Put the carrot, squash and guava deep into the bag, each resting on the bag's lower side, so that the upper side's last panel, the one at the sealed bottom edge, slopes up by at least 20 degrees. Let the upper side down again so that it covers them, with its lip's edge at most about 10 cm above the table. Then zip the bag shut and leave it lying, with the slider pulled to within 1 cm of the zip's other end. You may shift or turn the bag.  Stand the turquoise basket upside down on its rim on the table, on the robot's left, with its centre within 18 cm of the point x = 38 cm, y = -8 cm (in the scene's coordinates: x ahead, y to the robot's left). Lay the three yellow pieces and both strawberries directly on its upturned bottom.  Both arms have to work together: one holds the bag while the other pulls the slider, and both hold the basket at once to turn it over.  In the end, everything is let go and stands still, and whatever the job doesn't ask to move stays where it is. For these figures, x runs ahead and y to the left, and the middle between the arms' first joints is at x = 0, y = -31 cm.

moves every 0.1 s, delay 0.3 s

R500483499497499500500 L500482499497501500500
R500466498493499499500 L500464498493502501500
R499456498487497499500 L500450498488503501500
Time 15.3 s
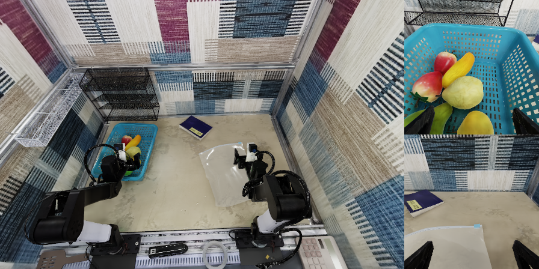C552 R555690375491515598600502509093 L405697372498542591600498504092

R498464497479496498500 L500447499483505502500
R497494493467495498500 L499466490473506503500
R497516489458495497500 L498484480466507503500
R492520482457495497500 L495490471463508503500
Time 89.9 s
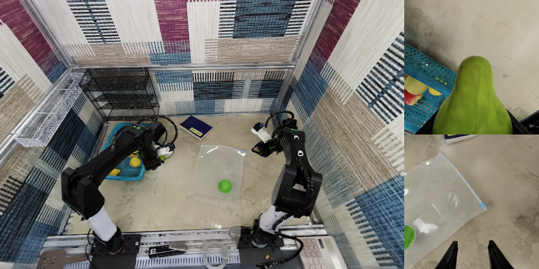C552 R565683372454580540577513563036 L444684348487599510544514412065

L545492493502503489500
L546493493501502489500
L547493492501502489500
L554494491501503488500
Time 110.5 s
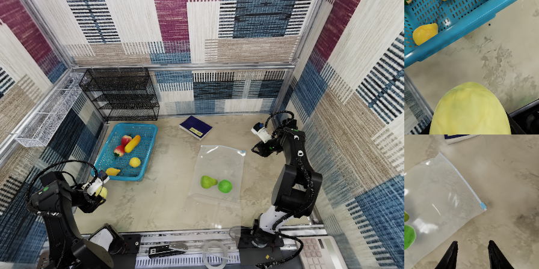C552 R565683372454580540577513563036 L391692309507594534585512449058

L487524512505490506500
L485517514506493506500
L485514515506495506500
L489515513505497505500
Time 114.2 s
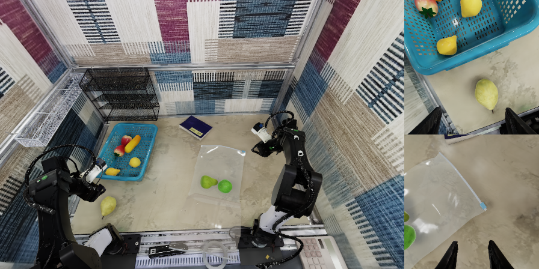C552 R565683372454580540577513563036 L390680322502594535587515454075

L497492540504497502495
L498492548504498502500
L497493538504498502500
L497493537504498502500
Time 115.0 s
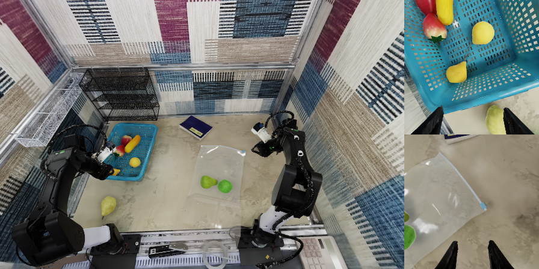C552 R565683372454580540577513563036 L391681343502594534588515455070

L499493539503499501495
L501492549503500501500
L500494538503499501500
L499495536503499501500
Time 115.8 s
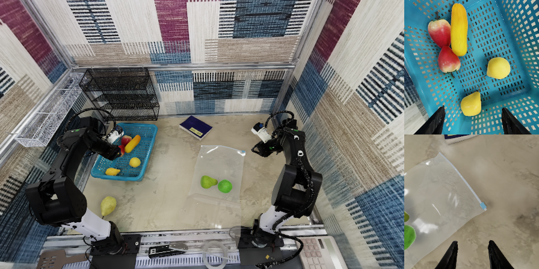C552 R565683372454580540577513563036 L392682368502593536587516454066

L501503534501500501495
L501504540
L501505531
L500509520
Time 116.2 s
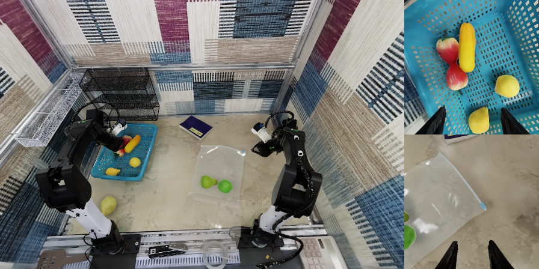C552 R565683372454580540577513563036 L393683380502593536587516453062

L498510514
L498511513
L498511514
L499511512
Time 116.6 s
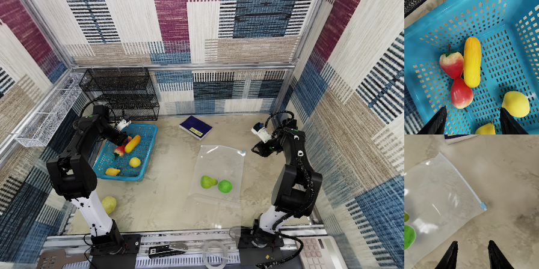C552 R565683372454580540577513563036 L394687387502594535587516453062

L499510510
L499510509
L499511507
L499512506
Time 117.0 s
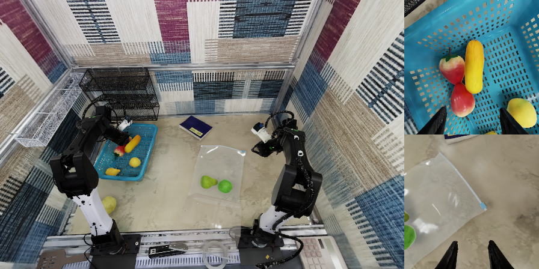C552 R565683372454580540577513563036 L393691391502593536587517453062

L499512505
L499510504
L499507503
L499505502
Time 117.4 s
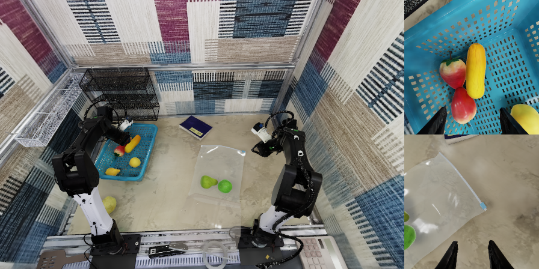C552 R565683372454580540577513563036 L393693392502593537587517453062

L499504501
L499504501
L499504501
L499504501
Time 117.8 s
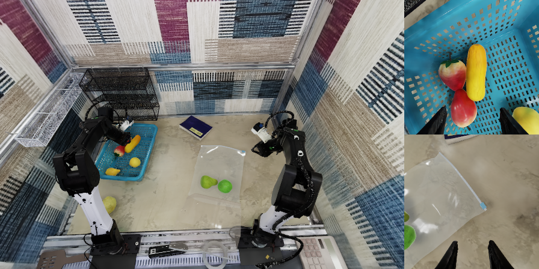C552 R565683372454580540577513563036 L393694393502593537587517454062

L500503500
hold
hold
hold
L498514498500503500500
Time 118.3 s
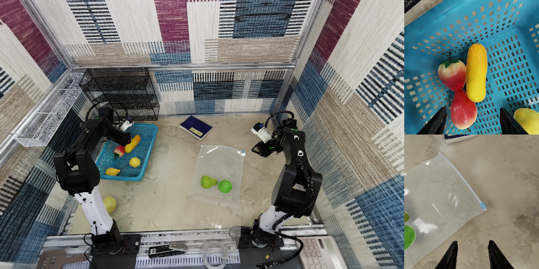C552 R565683372454580540577513563036 L393695393501593536587517454062

L496529496500506500500
L496528496500506500500
L498527502502507500500
L496522509504507500500
L496524509504507499500
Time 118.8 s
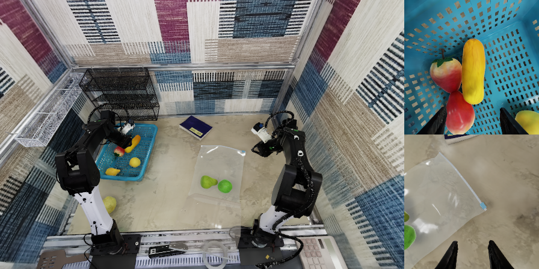C552 R565683372454580540577513563036 L394703390502594533586515451062

L496518507503505499500
L497515506503504499500
L498511507503503499500
L499511507503503499500
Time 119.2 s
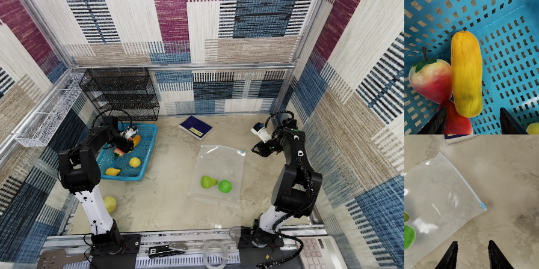C552 R565683372454580540577513563036 L393711391503594534583516447062

L499512505501502499500
L499511504
L499509504
L500509503
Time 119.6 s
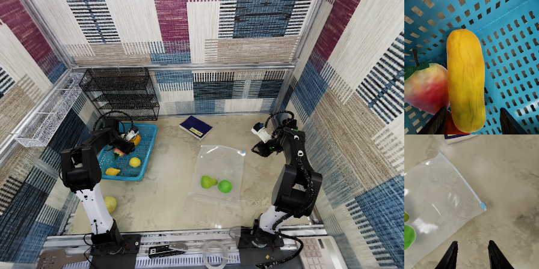C552 R565683372454580540577513563036 L393714393503593536583518447062

L500510502
L500509501
L500508499
L500506498
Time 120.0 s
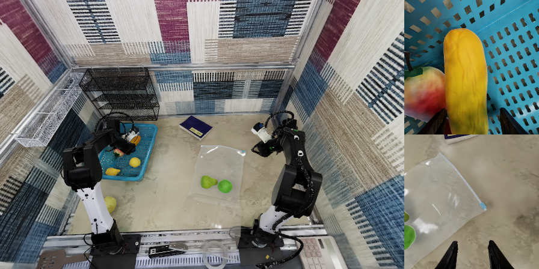C552 R565683372454580540577513563036 L393716394503593536583518447062

L501506497499502498500
L501505497499502498500
L501505496499502498500
L500505496
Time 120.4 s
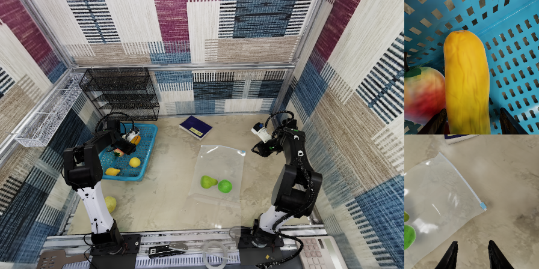C552 R565683372454580540577513563036 L393717395503593538583519447062

L500504496
L499503497
L499503497
L499503497
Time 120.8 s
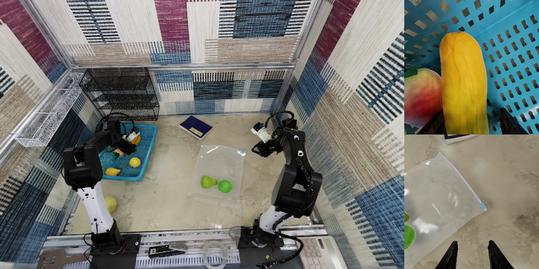C552 R565683372454580540577513563036 L393718395504592538582519446062

L499503497
L499503497
L499503497
L499503497
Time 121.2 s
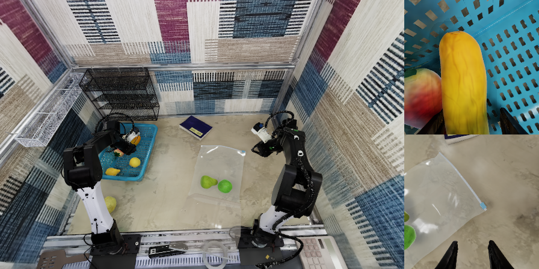C552 R565683372454580540577513563036 L393718395505592538582518446062

L500503497
L499503497
L500502497
L500502497
L500502497
L500502497498500500495
L500502497498500500495
L500502497498500500492
L500502498499500500492
L499501499499500501492
L499501500500500501492
L498501500500500501492
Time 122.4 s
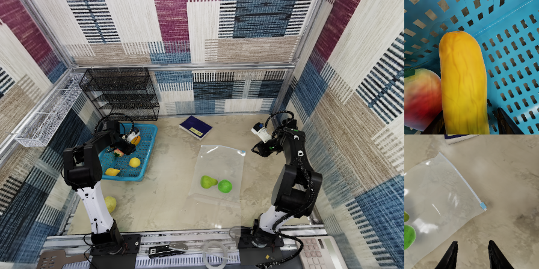C552 R565683372454580540577513563036 L393718394506593538582517445052

L498500501500500501492
L498500501500499501492
L498500501500499501492
L499500501500500501492
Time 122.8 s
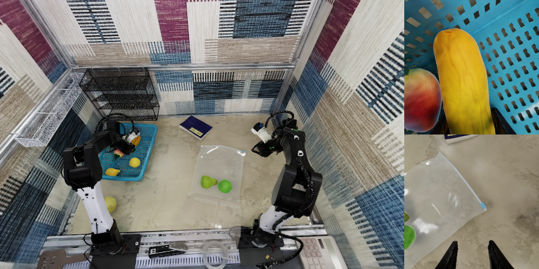C552 R565683372454580540577513563036 L394718394506593537582516445042

L499499501500500501495
L499499501500500501495
L500477496500500501506
L501455490
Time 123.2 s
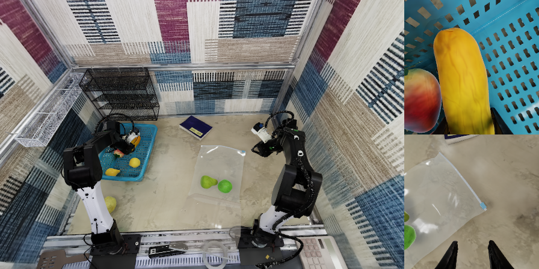C552 R565683372454580540577513563036 L393718394506593537582516445040

L502433486501505500500
L504412486503510499500
L503417497508510499500
L505409501511513499500
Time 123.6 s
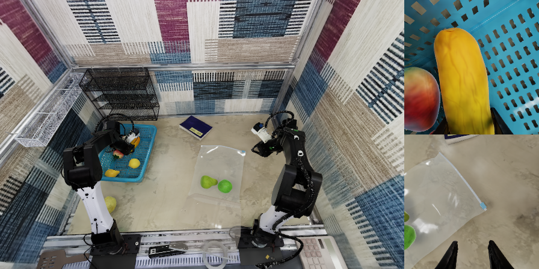C552 R565683372454580540577513563036 L393718390505595531582514445040

L510409496510516497500
L511425497509514497500
L519421493510515496500
L528419487508517496500
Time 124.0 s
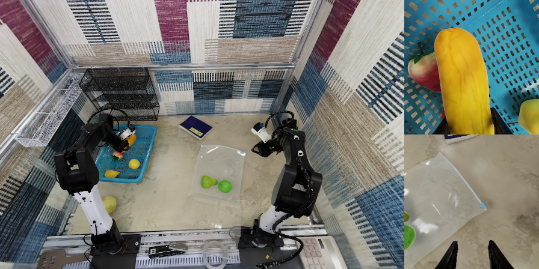C552 R565683372454580540577513563036 L392702386506596526578511439040

L526428492509514496500
L535439493511514496500
L547456490509514496500
L557461489509515496500
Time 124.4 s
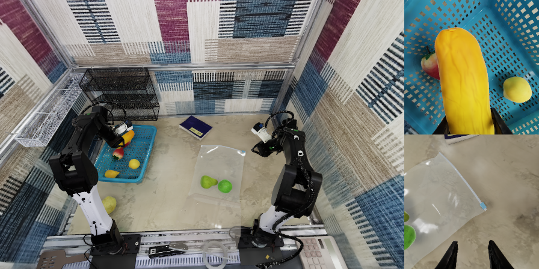C552 R565683372454580540577513563036 L393685383510597523571509430039

L545463494510512496500
L543466495511511495500
L544469496511510495500
L550472495511511495500
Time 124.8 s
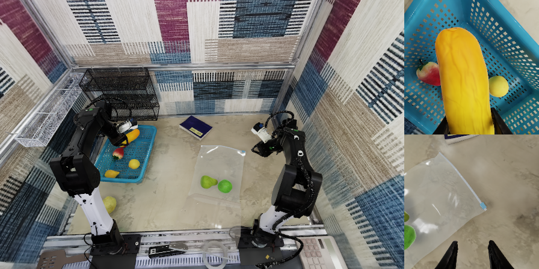C552 R565683372454580540577513563036 L404682379513597519563507423039

L544471499512510495500
L545470500512509495500
L545470500512508494500
L550471498512509494500
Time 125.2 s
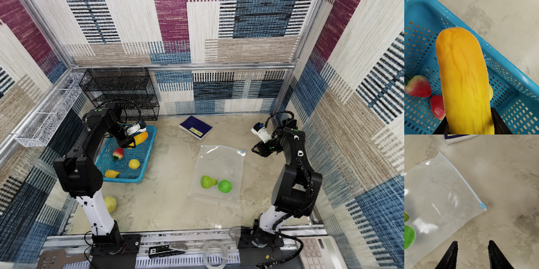C552 R565683372454580540577513563036 L417682375516598514554504416039

L542471500512508494500
L543471500512508493500
L544471500512507493500
L551472498511509493500
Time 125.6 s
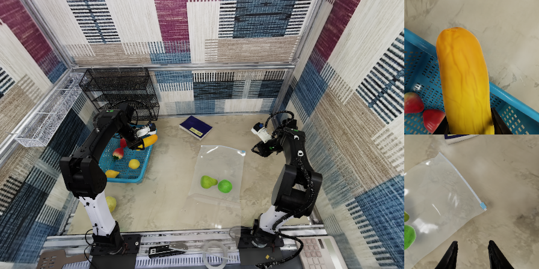C552 R565683372454580540577513563036 L428683373517598512546502411039

L544472499511507493500
L544473499511508492500
L544474500510507492500
L550476500510508492500
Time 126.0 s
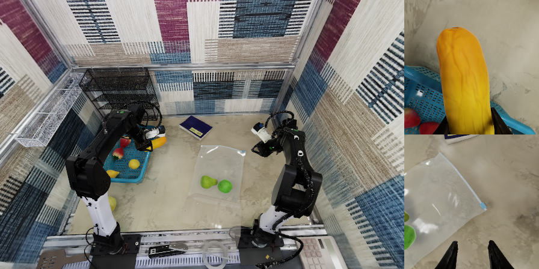C552 R565683372454580540577513563036 L439683370519598510538502407039

L544476502510507492500
L547477502509508492500
L548479503508508491500
L554481502507509491500
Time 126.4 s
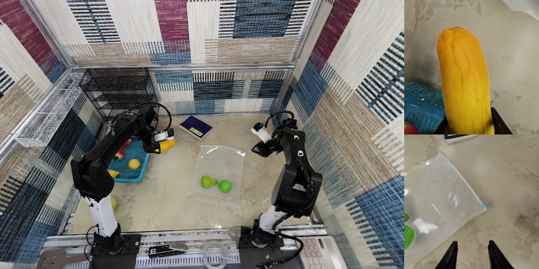C552 R565683372454580540577513563036 L449683367520598509530502405039

L545481500507507492500
L546480498506507491500
L547479497506507491500
L555479497506509491500
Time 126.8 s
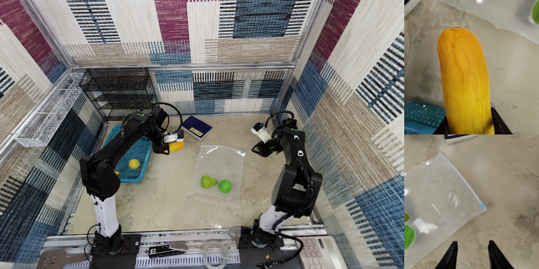C552 R565683372454580540577513563036 L461684366521597507522502403039

L546480497505508491500
L547481494504508491500
L547480493504508491500
L554479493504509490500
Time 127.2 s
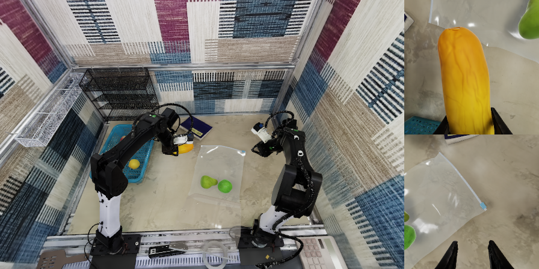C552 R565683372454580540577513563036 L472685365522597505514502401039

L546479493504508490500
L547480490504508489500
L547480490504508489500
L555479491505510487500
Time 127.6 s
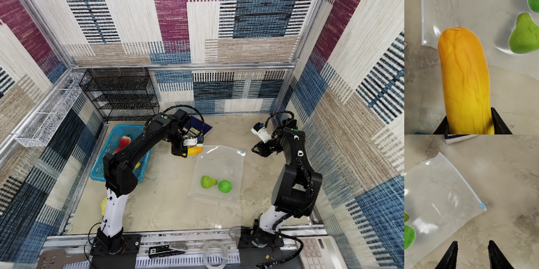C552 R565683372454580540577513563036 L481685364523597504508502400039

L548479492504508487500
L548483489504509486500
L548485489505510485500
L556486490507511483500
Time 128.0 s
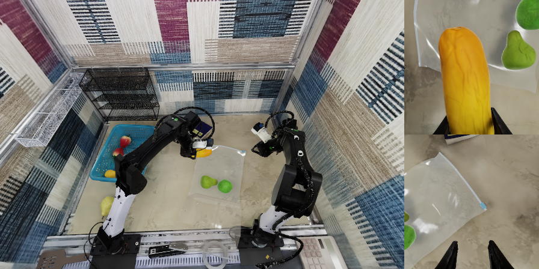C552 R565683372454580540577513563036 L494687362525597503499503400038

L550483493507509484500
L547492495505510486500
L542500497502511489500
L542508498501513490500
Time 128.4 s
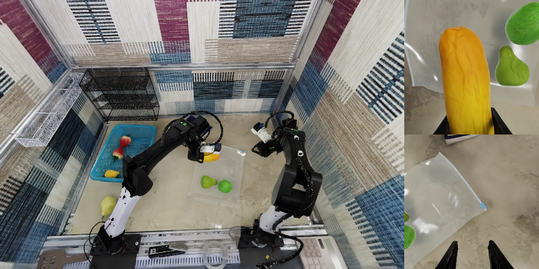C552 R565683372454580540577513563036 L503691358527596500492503400038

L536516495500514491500
L528519489499515491500
L524518489500515490500
L525502496503512487500
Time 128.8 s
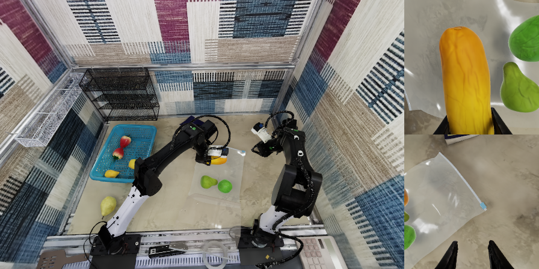C552 R565683372454580540577513563036 L510701359527596497485501401038

L530498501505509486500
L532501502504507486500
L530511500502506489500
L527512497501505491500
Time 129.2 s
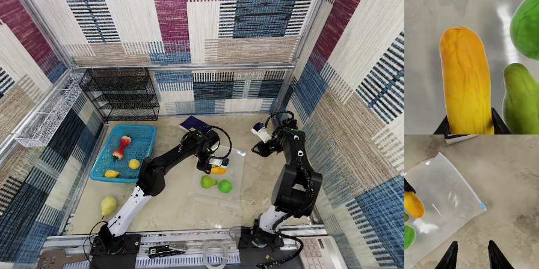C552 R565683372454580540577513563036 L509713356523597490477495403038

L523504488501505491500
L520500481501504491506
L519500475501504491500
L519500472500504492500
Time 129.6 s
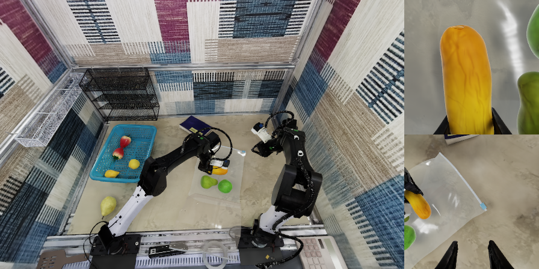C552 R565683372454580540577513563036 L511718357525596490476496403038

L517499470499504494500
L516498474498504495500
L513498475497503496500
L511498474497503496500
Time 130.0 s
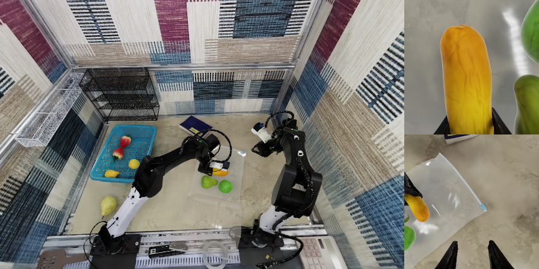C552 R565683372454580540577513563036 L512718354529596494475502403038

L510498473496503496500
L510498471496503497500
L509498470496503498500
L508498472496503498500
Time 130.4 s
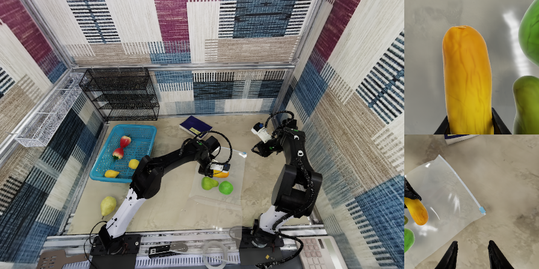C552 R565683372454580540577513563036 L513718352531595495475503403037

L508498474495504498500
L507498477495503498500
L507498479495503498521
L507498479496503498521
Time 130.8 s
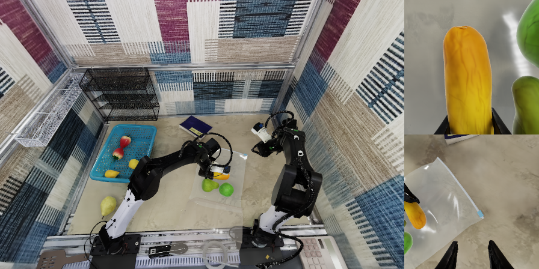C552 R565683372454580540577513563036 L514718350531595495474504403037

L507497481496503498514
L508498487498502497500
L508498487498502497500
L508498487498502497500
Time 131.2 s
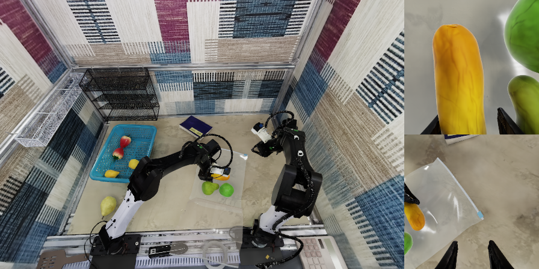C552 R565683372454580540577513563036 L513718348530595493474501404057

L508498487497502497500
L508498487497502497500
L508498487498502497500
L509498488498502497500
